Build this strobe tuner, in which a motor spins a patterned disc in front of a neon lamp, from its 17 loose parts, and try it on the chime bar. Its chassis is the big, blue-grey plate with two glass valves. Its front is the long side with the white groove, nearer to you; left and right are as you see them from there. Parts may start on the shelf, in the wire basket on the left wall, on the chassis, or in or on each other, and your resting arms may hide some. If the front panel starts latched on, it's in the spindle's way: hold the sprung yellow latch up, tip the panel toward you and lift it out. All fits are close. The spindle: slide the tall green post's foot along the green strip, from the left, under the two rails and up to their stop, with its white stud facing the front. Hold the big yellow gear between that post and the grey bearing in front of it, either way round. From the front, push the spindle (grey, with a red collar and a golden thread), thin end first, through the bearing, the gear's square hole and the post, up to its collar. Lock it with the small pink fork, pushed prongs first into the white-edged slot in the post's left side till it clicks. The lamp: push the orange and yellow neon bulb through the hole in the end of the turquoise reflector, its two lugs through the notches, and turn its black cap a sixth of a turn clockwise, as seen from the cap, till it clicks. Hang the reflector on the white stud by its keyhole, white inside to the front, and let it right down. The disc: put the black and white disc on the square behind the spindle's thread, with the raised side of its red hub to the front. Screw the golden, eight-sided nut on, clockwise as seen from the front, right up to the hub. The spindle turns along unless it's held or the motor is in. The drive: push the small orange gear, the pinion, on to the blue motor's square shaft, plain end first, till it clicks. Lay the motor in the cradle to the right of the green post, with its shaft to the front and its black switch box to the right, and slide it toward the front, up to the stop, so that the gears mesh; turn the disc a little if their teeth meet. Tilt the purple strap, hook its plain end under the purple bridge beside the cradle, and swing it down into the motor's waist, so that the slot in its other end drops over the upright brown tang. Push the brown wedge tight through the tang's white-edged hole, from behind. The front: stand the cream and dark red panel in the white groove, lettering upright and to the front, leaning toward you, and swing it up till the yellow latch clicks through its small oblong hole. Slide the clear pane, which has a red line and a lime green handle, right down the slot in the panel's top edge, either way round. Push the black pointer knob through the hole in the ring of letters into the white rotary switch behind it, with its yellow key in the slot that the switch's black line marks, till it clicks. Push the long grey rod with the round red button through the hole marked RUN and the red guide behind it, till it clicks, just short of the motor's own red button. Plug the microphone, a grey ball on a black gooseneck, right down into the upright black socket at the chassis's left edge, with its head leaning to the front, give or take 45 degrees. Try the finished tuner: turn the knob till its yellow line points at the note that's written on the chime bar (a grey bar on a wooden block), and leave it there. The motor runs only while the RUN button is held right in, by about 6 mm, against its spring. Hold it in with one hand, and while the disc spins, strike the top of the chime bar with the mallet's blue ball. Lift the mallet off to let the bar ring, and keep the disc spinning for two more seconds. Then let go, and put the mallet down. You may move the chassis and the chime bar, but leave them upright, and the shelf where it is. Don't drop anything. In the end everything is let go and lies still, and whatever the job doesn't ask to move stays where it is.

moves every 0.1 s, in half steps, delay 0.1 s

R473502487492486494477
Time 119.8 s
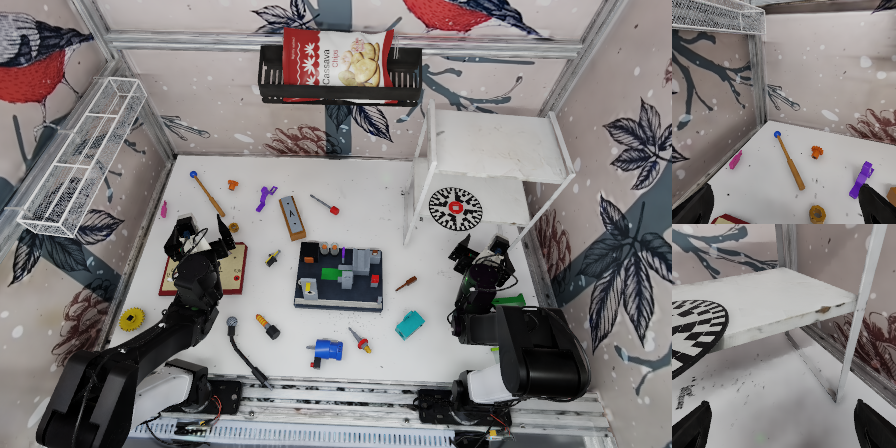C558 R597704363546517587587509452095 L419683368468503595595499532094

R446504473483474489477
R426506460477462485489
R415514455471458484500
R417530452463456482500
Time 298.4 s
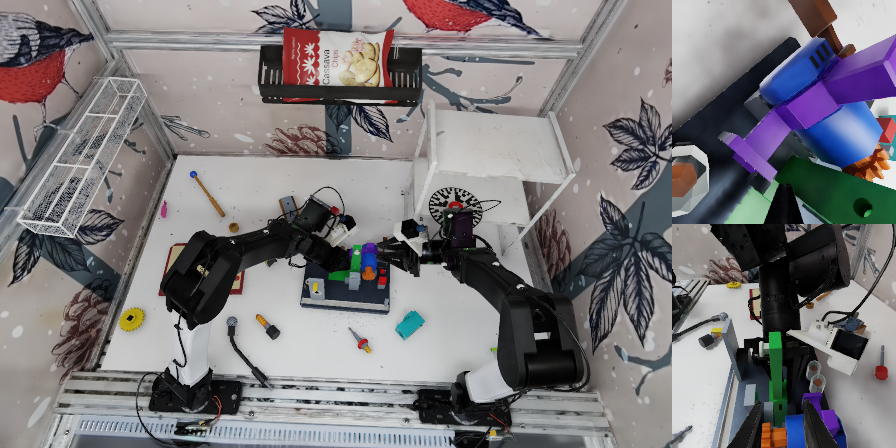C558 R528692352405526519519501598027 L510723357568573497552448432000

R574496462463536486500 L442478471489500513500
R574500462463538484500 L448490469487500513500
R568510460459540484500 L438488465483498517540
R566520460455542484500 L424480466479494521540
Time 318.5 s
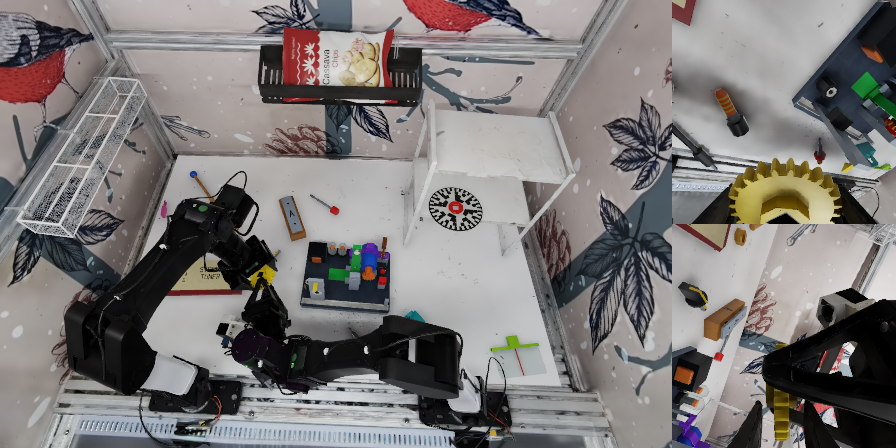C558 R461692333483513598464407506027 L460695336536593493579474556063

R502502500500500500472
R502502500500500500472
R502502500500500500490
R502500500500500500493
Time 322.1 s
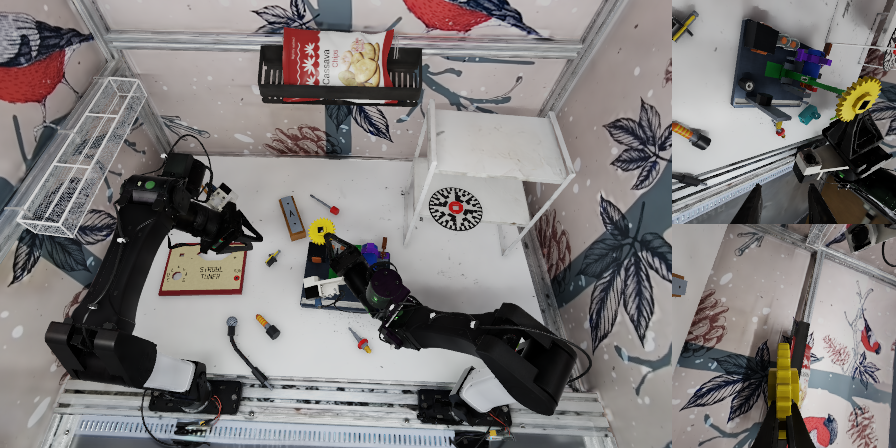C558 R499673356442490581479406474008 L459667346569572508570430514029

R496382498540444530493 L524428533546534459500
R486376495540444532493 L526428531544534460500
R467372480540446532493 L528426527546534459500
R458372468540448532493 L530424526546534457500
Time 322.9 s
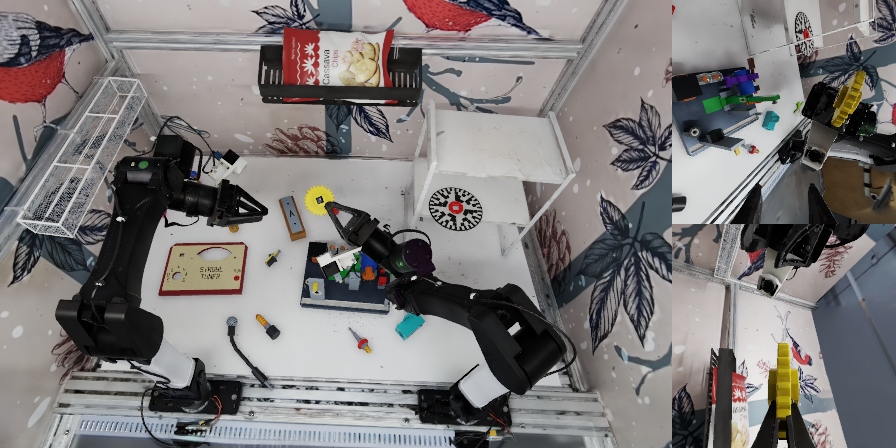C558 R497650356423459549513415449008 L465653354589545505545414474029

R494478494506494506493 L537436516538528462500
R496480496504496506493 L533444510532524466500
R496482498504496506493 L532450504526520470500
R498488498 L530456504525516475500
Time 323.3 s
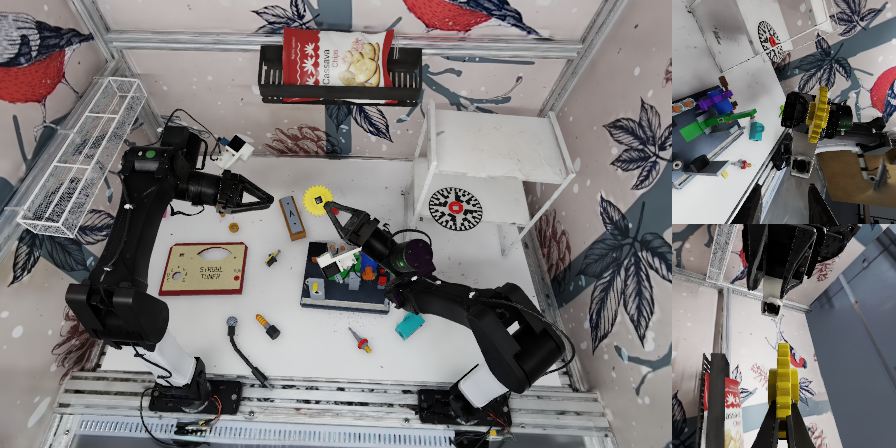C558 R497648355423457547515416448008 L469649357594534501532413461029

R498494500 L528462504521512479500
L524466507519510481500
L522470507517508483500
L522474507515508483500
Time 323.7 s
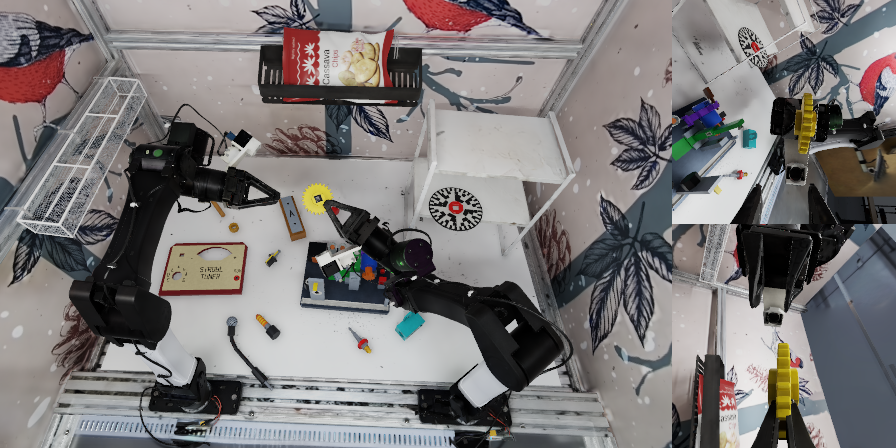C558 R496647355423455546517417447008 L473646357596529498525415454029

L522476505513508483500
L516476503511508485500
L510474499509506487500
L506476500507504490500
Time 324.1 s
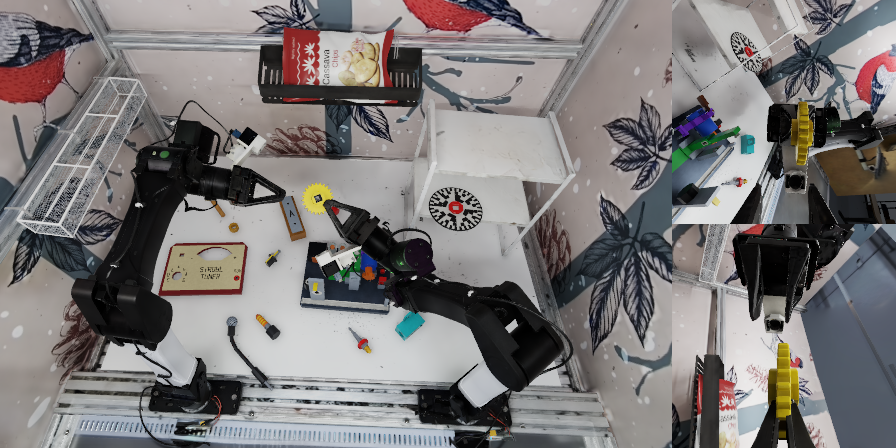C558 R496647355423455546517417447008 L475645358597526497521415451029

L506476500507504490500
L506478500507504490500
L506478498509504489500
L504480498508504492500
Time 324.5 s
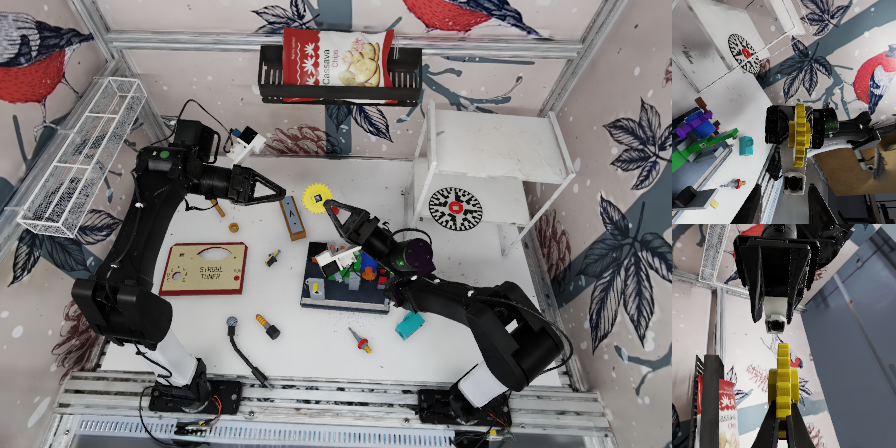C558 R496647355423455546517417447008 L476644358597524497519415450029

L502486498506502494500
L500490496
L500494498
L500496496
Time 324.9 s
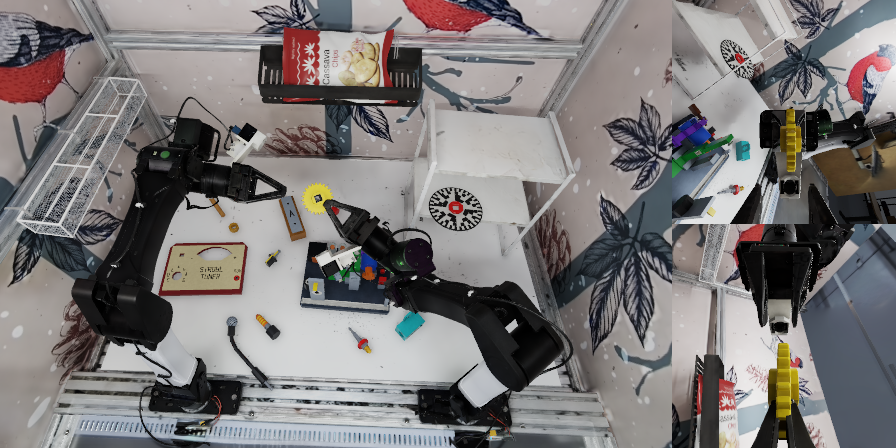C558 R496647355423455546517417447008 L476643359598521496516416448029

L500498496
L498500496
L498500496
L500502496
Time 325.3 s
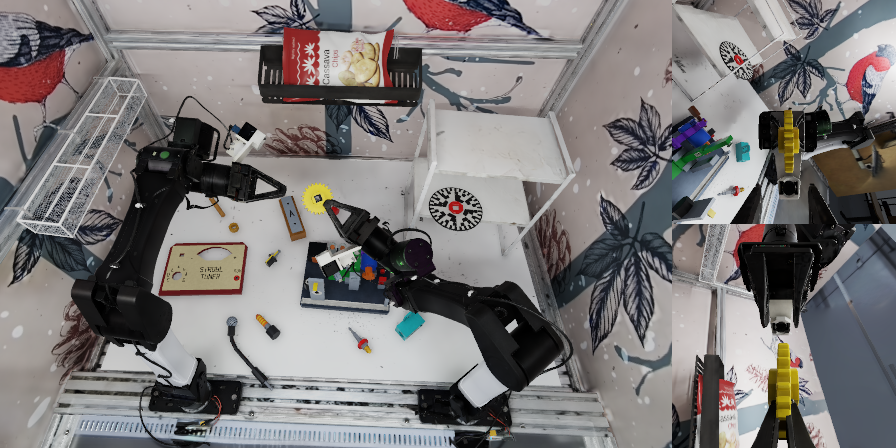C558 R496647355423455546517417447008 L476642359598521496516416448029

hold
hold
hold
hold
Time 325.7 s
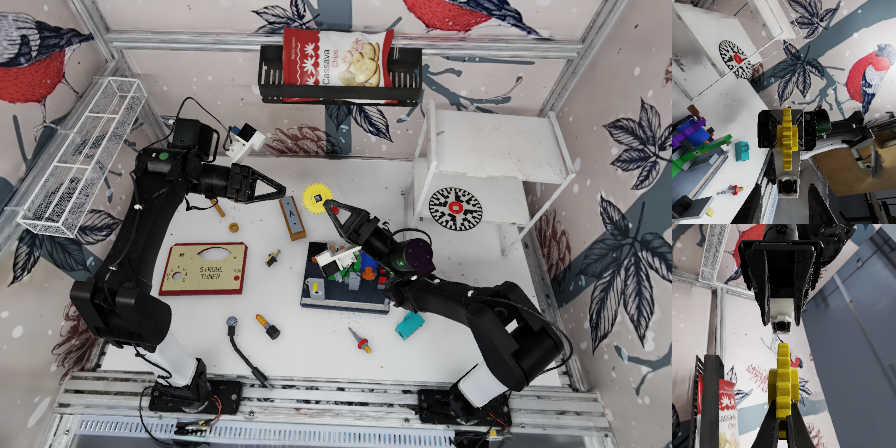C558 R496647355423455546517417447008 L476643358598521496516416448029

L518502501502500502500
L532504500
L536502502504500504500
L533502508506498504500
L525504517506494504500
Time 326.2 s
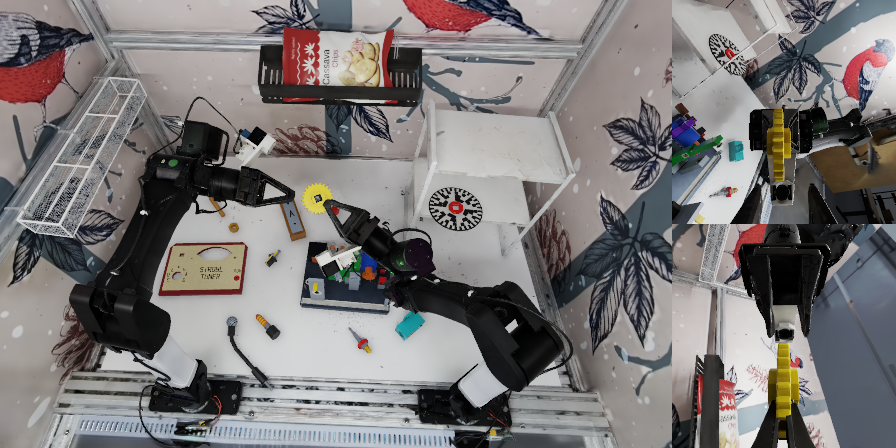C558 R496647355423455546517417447008 L482642356598520492513416447029

L521510517504494504500
L513508517504492506500
L513504517504494504500
L513506515504494504500
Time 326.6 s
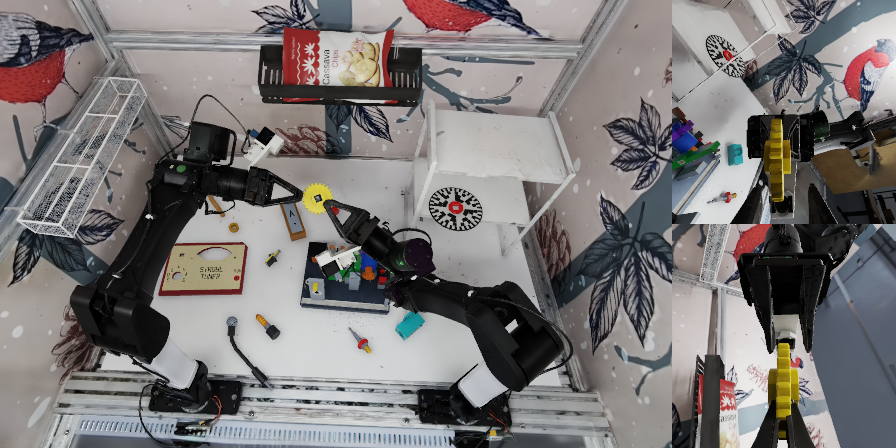C558 R496647355423455546517417447008 L485643356598520493514416448029

L515508513504494504500
L517508511504494506500
L513504511506494504500
L507502514506494504500
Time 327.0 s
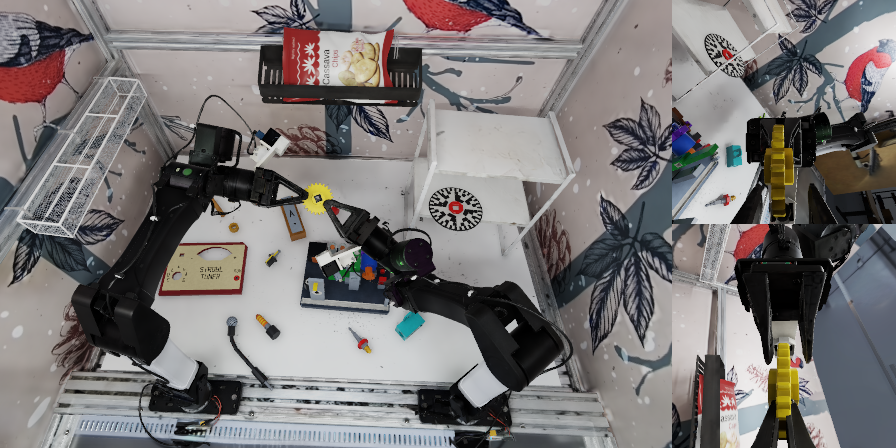C558 R496647355423455546517417447008 L487644356598520492514415448029

L503502514506492504500
L501502514506492504500
L501504512506494504500
L499502512506494504500
